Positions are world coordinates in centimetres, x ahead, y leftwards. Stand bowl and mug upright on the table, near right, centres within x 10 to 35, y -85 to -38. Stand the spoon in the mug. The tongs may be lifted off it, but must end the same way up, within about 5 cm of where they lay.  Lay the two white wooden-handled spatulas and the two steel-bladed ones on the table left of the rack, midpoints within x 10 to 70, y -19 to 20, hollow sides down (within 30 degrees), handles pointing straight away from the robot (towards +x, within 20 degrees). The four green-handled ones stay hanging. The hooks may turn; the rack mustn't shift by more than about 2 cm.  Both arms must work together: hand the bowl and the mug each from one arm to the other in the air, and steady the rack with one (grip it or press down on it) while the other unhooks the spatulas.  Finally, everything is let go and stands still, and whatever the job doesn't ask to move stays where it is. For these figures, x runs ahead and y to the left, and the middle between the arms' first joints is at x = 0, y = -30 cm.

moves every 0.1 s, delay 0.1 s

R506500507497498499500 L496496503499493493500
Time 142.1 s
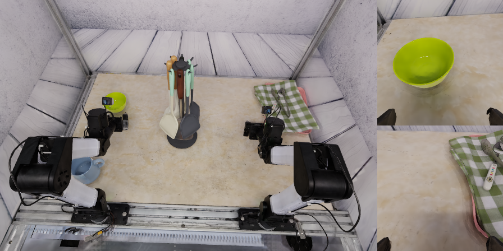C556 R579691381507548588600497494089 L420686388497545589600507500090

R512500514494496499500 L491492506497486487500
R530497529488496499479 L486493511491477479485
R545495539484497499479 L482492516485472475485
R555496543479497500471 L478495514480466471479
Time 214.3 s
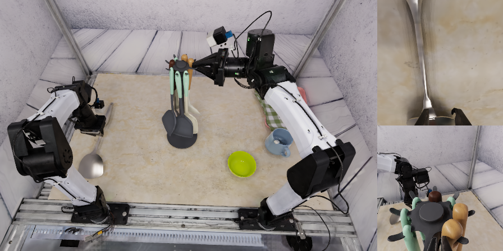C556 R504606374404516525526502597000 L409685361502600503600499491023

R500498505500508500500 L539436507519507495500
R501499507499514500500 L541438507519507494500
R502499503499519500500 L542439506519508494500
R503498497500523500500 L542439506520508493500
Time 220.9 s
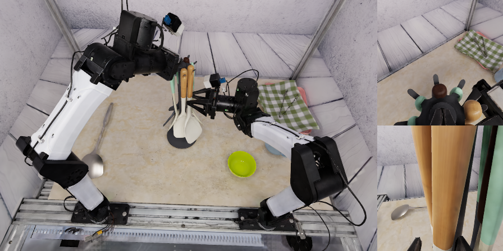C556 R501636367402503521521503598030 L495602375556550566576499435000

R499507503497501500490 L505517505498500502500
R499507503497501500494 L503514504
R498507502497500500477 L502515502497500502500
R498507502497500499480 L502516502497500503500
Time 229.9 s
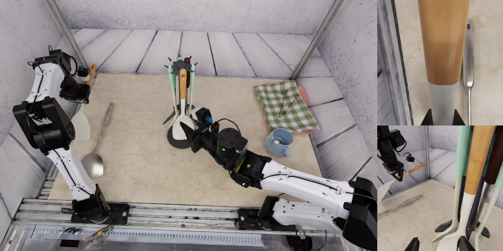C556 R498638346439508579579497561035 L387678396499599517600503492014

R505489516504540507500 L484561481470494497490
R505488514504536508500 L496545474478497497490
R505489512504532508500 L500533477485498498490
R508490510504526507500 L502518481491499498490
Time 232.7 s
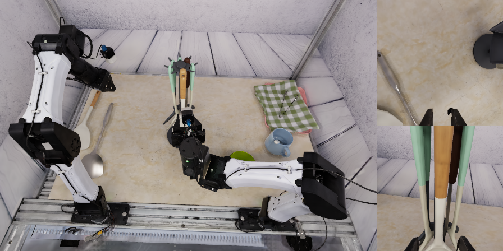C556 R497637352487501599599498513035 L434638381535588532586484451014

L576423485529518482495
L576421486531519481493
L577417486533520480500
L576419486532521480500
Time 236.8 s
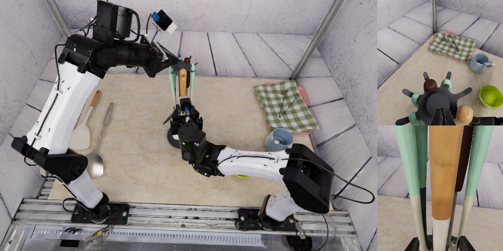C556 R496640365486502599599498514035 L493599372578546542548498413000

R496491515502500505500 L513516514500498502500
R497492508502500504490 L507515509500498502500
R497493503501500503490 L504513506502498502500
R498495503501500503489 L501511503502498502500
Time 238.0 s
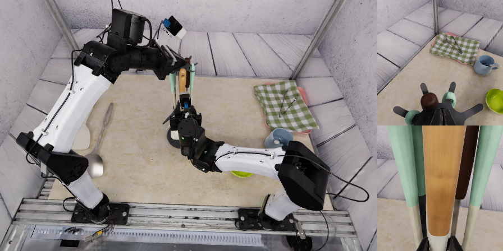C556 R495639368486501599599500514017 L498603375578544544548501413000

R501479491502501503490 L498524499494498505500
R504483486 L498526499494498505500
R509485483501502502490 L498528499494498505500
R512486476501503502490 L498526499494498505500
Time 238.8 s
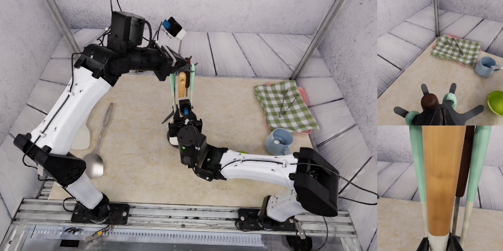C556 R494635357483501599599500517016 L498603375578543545549503413000

R495493452498470499490 L500525502491499506500
R501491464498462498490 L499515499491500503500
R504489472499456498490 L497506497492501499500
R503491475500453498490 L490489485496504493500
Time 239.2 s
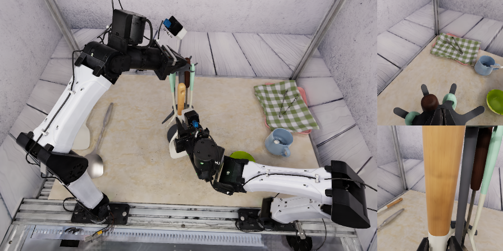C556 R495631344456502590590502544016 L498603375578544544548501412000

R502493474501452497490 L485472473501507487500
R496492467502450497490 L480473452505512483500
R495489462503448497490 L480475433510516479500
R498490462503449497490 L489496424511521477515
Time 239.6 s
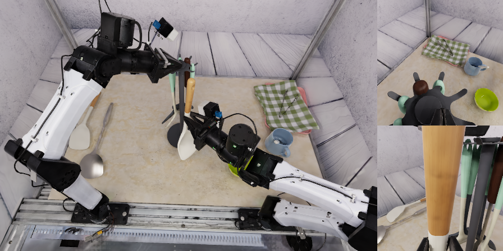C556 R500626342426501567567503574016 L493603367584539537542493410000

R500489462503449498490 L497512426511524477515
R504483467503453499490 L506534437510526479528
R506479472504457501490 L510547447508526480516
R505482475504466501490 L515550458509524482522
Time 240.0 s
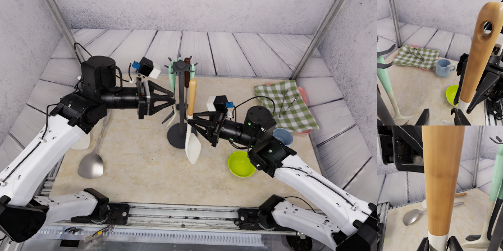C556 R502624338406504533534505594016 L490615345596522518521488403026

R504486476504473501490 L517546466511521483514
R502489478504482501490 L527525477514516484508
R501491484504488501490 L534510486514510486500
R502493490503494501490 L540491492513506488500
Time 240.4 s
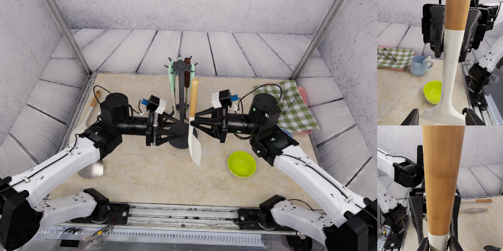C556 R503622334401502510510505599016 L496636335599511498499487401044

R502494495503497501490 L541481495512503490500
R502494497503499501490 L528481499509500492500
R502494498503499501490 L517482503508497494500
R502494499503500501490 L505486505506496495500
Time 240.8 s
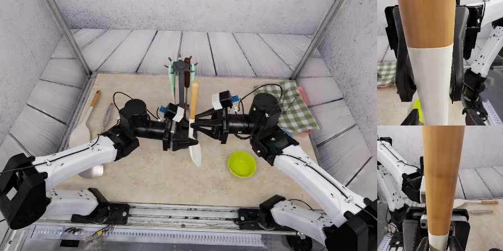C556 R503621332400502507507505600016 L509635330599505489489494401044

R501495499 L501490505504496496500
R501496499 L500491505503497497500
R501497499 L500492504503497497500
R501498499 L500493504502497498500
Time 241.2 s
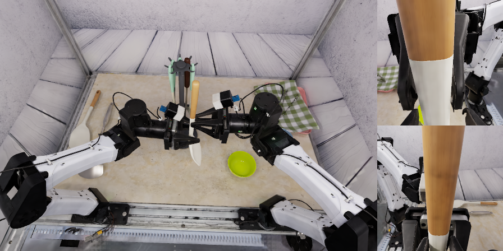C556 R503621332400502506506503600016 L509634331599503490490496401044

R500498499 L500494504502497498500
L500494503502498498500
L500495502
L500496501
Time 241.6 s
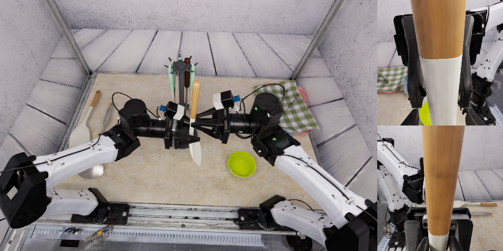C556 R503620332400501506506502600016 L509633331600502492492498400044

L500498500
hold
hold
hold
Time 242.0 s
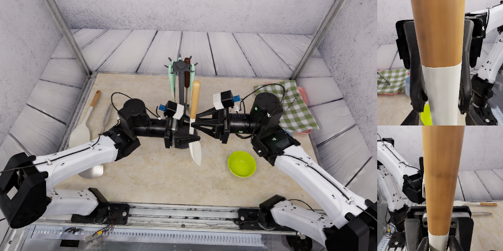C556 R503620332400501506506502600016 L509632332600501493493499400044

L500500500500500500460
L500500500500500500460
L500500500500500500478
L500501500500500500488
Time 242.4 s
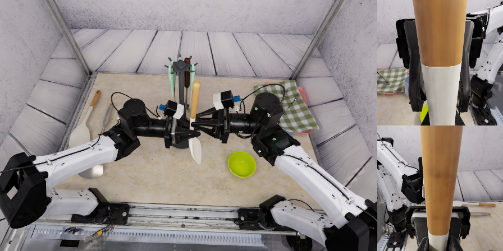C556 R503620332400501507507501600016 L509632332600501493493498400014

L500501500501500500488
L500501500501500500488
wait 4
R500500500499500500520
R500500501499500500520
R500500501499500500517
R500503500
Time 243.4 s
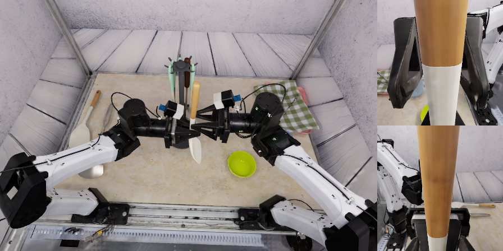C556 R503619332400500507507501600035 L509632332600501493493499400014

R500505500
R500505500
R500505500 L488501499
R500505500 L475502498499499501490
R503505500 L450501499500490501490
R505504499 L430497499502483502490
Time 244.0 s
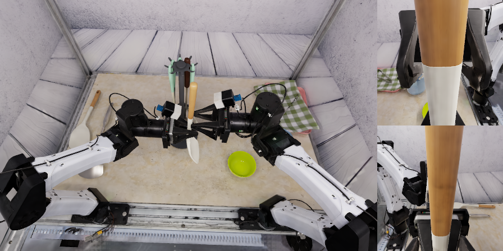C556 R503619332400500507507501600035 L506634333600502496496498400014

R508505498499499499500 L415498502502470505490
R510506497 L410505507500462508490
R512508498 L411517518492453514490
R512509499499500498500 L412528529485448517490
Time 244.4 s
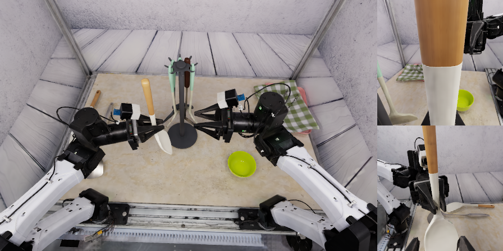C556 R506618332400500507507501600035 L478627335596499529529509405014

R513503503500502498500 L419543540473448521490
R514497506501504498500 L422552547466448523490
R513495514501507498500 L430556548460454523490
R512492520500509498500 L434558548457457523490
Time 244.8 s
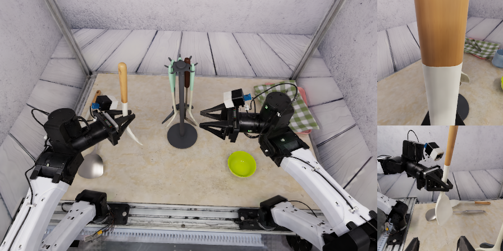C556 R510618334401501511511501599035 L454633349566523572573503432014

R509492527499511497494 L439557548454461521490
R507494533498513496494 L443553545453464520490
R505493538497515495487 L448551543452468517490
R505492540497517495491 L451552539450470515490
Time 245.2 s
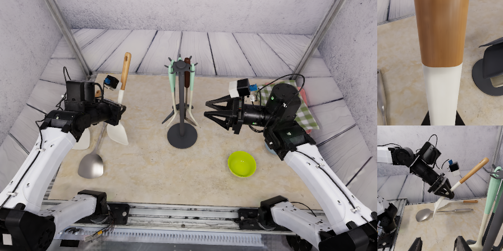C556 R513614340402503520520501598027 L440651370528569567593498462014

R504489541497517494486 L456557532448474512490
R504489542498518494491 L460562526446477509490
R501491541497516494490 L467573513447482506490
R499493538497515494494 L472579502449485504490
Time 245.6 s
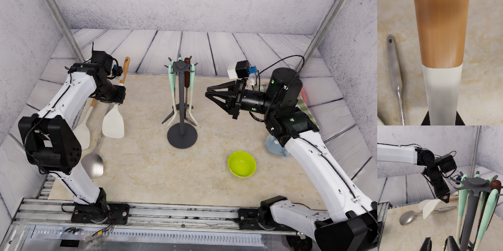C556 R514608351406507534534502594010 L429670391505595531599499486014

R497495533497513494492 L481575488459489502490
R497496528498512494500 L488566484469492502490
R496498522498510494500 L493548476478495501490
R497499519498508495500 L496534476485496501490
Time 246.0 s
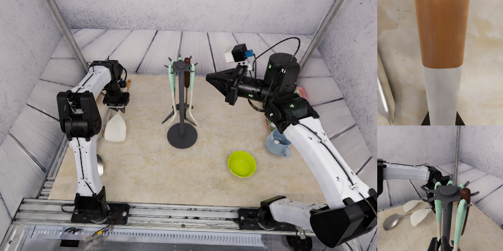C556 R514604361412511545546502589000 L423696397500600496600500495014

R499501515498507496500 L497520479490497501490
R500502511498505497500 L496515481492497501490
R500503507499503498500 L499505485493498500490
R499502505 L502498487494499500490
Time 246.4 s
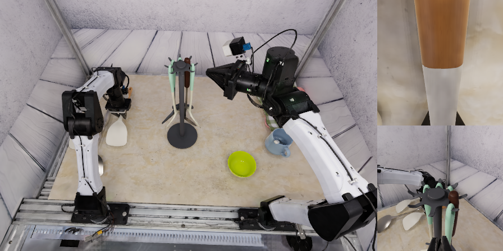C556 R514603364415515551551502586000 L423703395499600491600500495014

R498503504 L502497486494499500520
R498502504 L502497485493499500520
R498502504 L500497485493499500517
R497502503 L500497485493499500500
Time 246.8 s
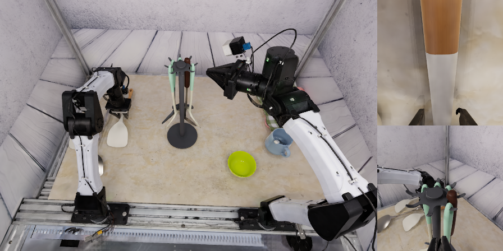C556 R514603365416515551552503585000 L423703395499600492600500495032

R498501501 L500497485493499500500
L500497485493499500500
L500497485494499500500
L500498487495499500500
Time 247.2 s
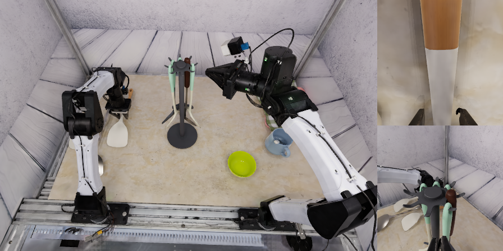C556 R514604365416516551552502585000 L423703394499600490600500495032

L500498490496499500500
L500499493497499500500
L500499496
hold
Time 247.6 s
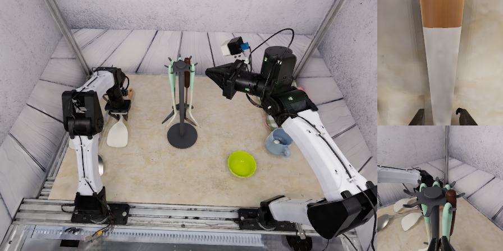C556 R514604365416516551552502585000 L423703392499599486600500496032

hold
hold
hold
R496499504500501500500 L500494502
R492499507 L500489503502500500500
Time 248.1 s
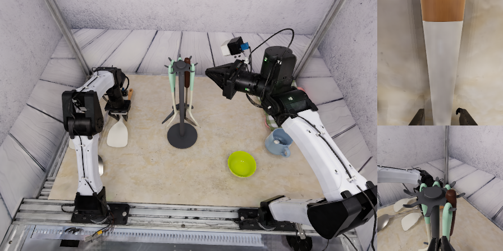C556 R514604365416516551552502585000 L423703391499599486600500496032

R483501512 L501480503503501499500
R477504516 L502472502504501499500
R475505517 L507460501506503498500
R477503516 L512449500508505497500
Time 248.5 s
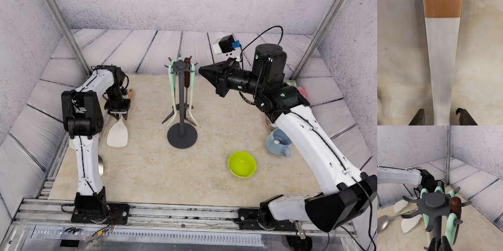C556 R508604368415517550551501586000 L423700391499599486600500496032

R485500513 L516442496510507496500
R491497510501502502500 L520441491511508496500
R498496507 L524441488513509495500
R501497505 L526443488515509495500
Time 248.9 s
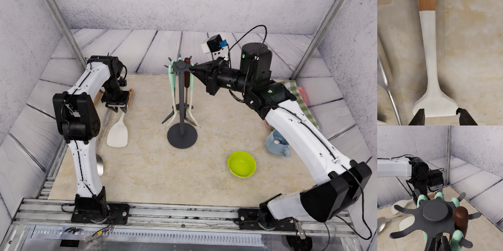C556 R502606371416518551552501586000 L427683391501600496600499492032

R502498504500505502500 L529445487516510494500
R503498505500508502500 L531447489517510494500
R502499501499512502500 L532448489517510494496
R502500497499514502500 L533449489518510493500
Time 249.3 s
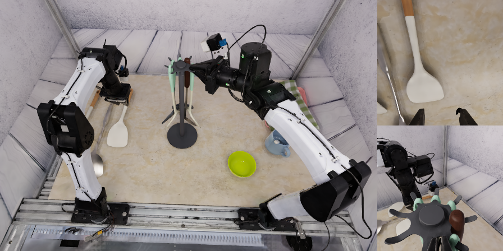C556 R502606372418517554555500584000 L435665386506599512599496483032

R502500493499516502500 L533449488519510493492
R502498493500517502500 L533448489520509493494
R501498494500518502500 L534446491522509492492
R501500496500518502500 L534445493523509492494
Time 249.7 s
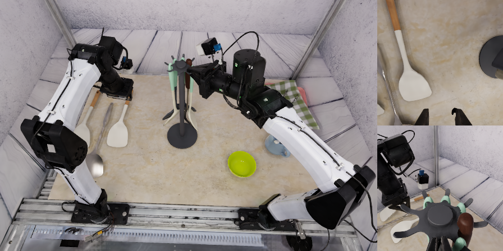C556 R500605369425517564564499577000 L444649379513595528596494473023

R499501497499518502500 L534442493524509491491
R498502498499517502500 L534439494525509490494
R497501499499516502500 L535437495526509490493
R496501499499514502500 L535434495527509490500
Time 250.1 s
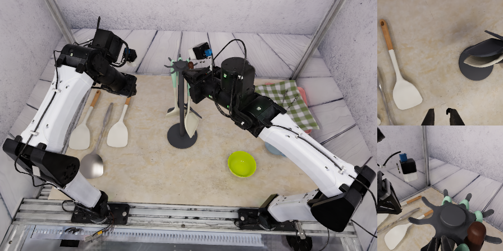C556 R496605365434517573574498568000 L453633373523587543593494463012

R501500493499510502500 L536433495528509489500
R506500486499507502500 L535433496528508489500
R509502474498498502500 L537435497528508489493
R512504462498490502500 L540435498528509488493
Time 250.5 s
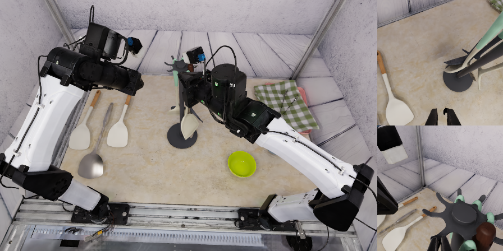C556 R494605362438517577578498563000 L464617367537574557587494451004

R520516470498483503500 L542438499528509488500
R522527481499477504500 L543439501527509487500
R524546500499472504514 L541445504524508488500
R522553511501468505509 L538450507522507488500
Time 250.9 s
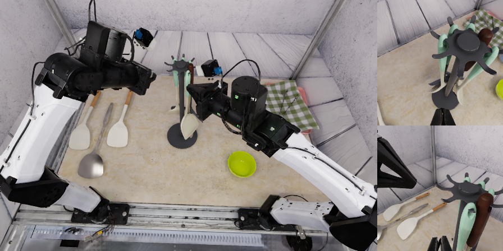C556 R502610354429516568569502572001 L477605363550559563580497440000

R517556514502463507513 L529462510517504490500
R513553512504459509505 L523473513513503493500
R511548515507458511510 L515480513510501494500
R511543516509459511506 L511483513509500495500
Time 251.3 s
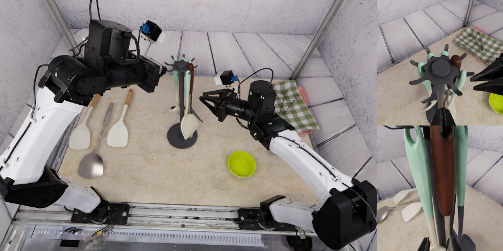C556 R513631365414515548550510586017 L484599362557550566576498436000

R507525509513466510500 L509483511508500496500
R503510501514472508500 L508485509507500496500
R501493492514481506500 L508486509507500497500
R500486490511488504500 L507486509507501496500
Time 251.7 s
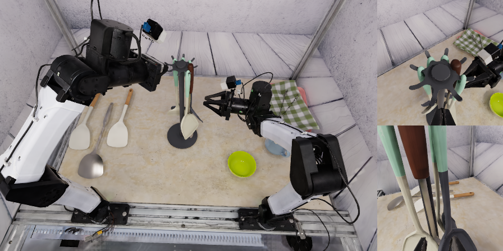C556 R516644373403505523524509597021 L485598363557548567577499436000

R502489491506493502500 L507487508506501497500
R502495495502496501500 L505489506505500497500
R503498497 L504493504504501498500
R503499499 L501495502
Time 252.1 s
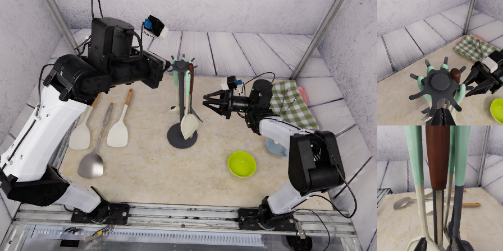C556 R515641371401501516516501599021 L487596364558544568577499436000

R503500500 L500497500
R503501501
R502501501 L499503498
L499503498
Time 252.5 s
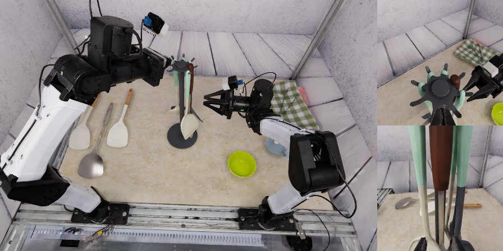C556 R515641370401501514514501599021 L487594365559541569576500435000

L499502498
L498500498
L498500498
L498500498
L499499498
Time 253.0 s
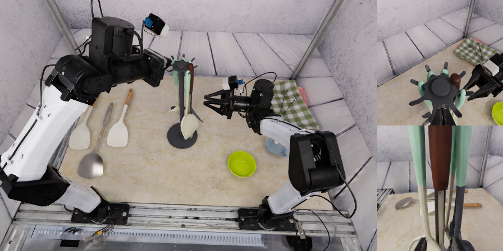C556 R515641370401501514515502599021 L487595365559542569576500435000

L499499498
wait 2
R494501503499501501500 L501501502499499501500
R487501506499502501500 L504502505
R477501507 L507504510498500502500
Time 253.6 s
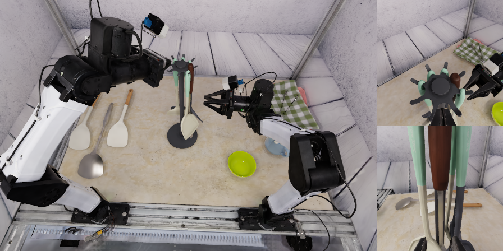C556 R515641371401501515515502599021 L487595365559542569576500435000

R468500507501502502500 L511508515497500502500
R463498505502501502500 L515514521495500503500
R464498505503501502500 L517517523494500504500
R470497506502501502500 L517517523494500504500
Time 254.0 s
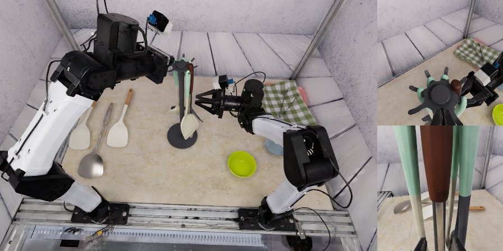C556 R506642372401500514514503599021 L490595368558543569576500435000

R475497505 L515517522495500504500
R482498504 L512519518495500504500
R487499502 L510520515495500503500
R494499502 L507523512495500503500
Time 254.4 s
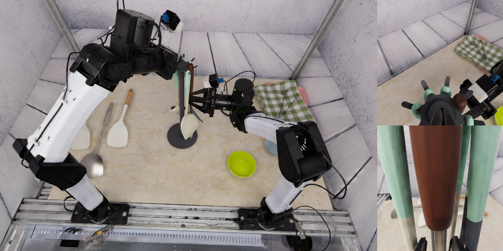C556 R500642373401499514514502599021 L495599374557547567576500435000

R498499501 L505524509496500503500
R499499501501501500490 L503524507496500503500
R499499500501501500490 L502520506497500502500
R498499500501500500483 L500515503497500502500
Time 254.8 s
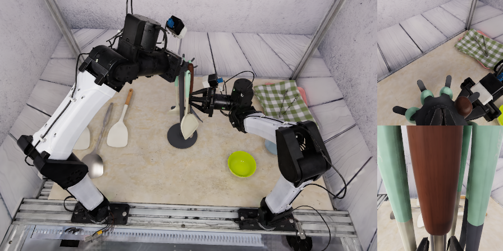C556 R499642373401499514514502599014 L496604375556550566576500435000

R498500500501500500489 L500516503496500502500
R498500501501501500493 L500518503496500503500
R498499500501501500493 L500519502496500503500
R498496500501500500493 L499521502496500503500
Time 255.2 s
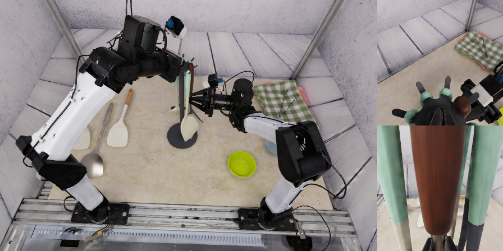C556 R499642373401499514514502599008 L496604376557548567576500435000

R497493499 L499523502495500503500
R504488499 L499523502495500504500
R510482499502500501493 L500523502494500504500
R516483498501500501493 L500525502493500504500
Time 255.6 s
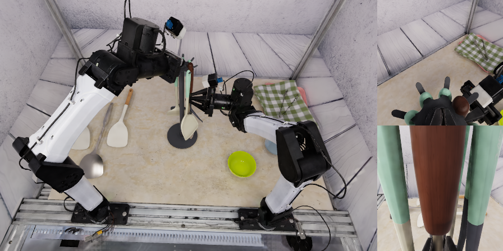C556 R499642373401500514514503599008 L496604376557546568576500435000

R520484497501501501493 L500528502493500505500
R525485501502507501493 L499525502493500505500
R527488504502512501493 L499523502493500505500
R526492504502520500493 L499525501493500505500
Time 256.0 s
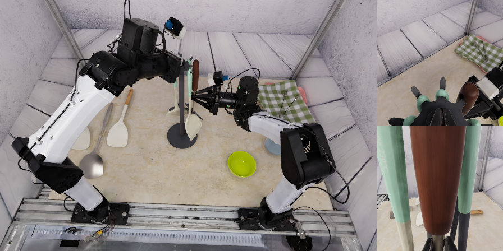C556 R505640374402500517517503598008 L496603376558545568576500435000

R524493504502527500493 L499527501492500505500
R521492500503531500493 L499526501492499505500
R520491499504533500493 L499523501493500505500
R520490496505529499493 L499525501492500505500
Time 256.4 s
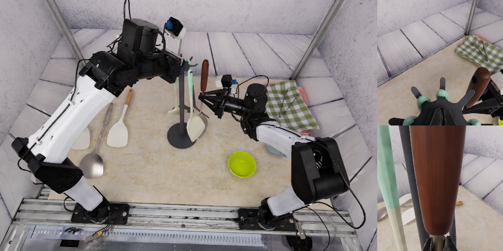C556 R512640374409502541541505591008 L496604376558545568576500435000

R521491494505525499493 L499527501492500505500
R532489495505517498493 L499526502492500506500
R540487495505509497493 L500524502492500506500
R532477484504498497493 L500524503491500506500
